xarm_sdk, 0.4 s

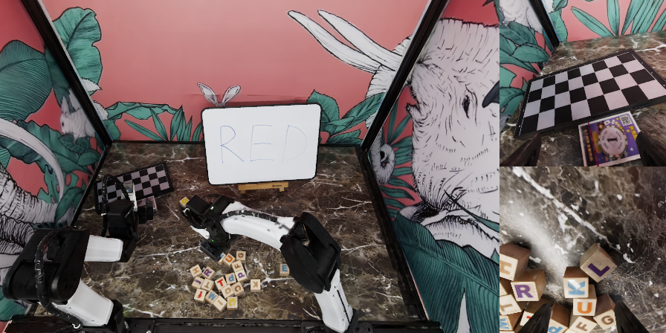R 224 34 70, 5 7 -100, 82 -57 0, 58. L 380 351 85, 87 31 -40, 23 -95 -23, 93. Camera -120 -50 893, 64 -1 -77, 1 -100 2
right.set_servo_cartesian([224.4, 34.5, 70.3, 179.9, -5.0, 55.2])
right.set_gripper_position(529)
left.set_servo_cartesian([380.5, 350.8, 85.3, -149.6, -62.7, -13.9])
left.set_gripper_position(849)

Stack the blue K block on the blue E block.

right.set_servo_cartesian([221.1, 31.7, 38.4, 179.8, -0.4, 55.7])
right.set_gripper_position(537)
left.set_gripper_position(850)
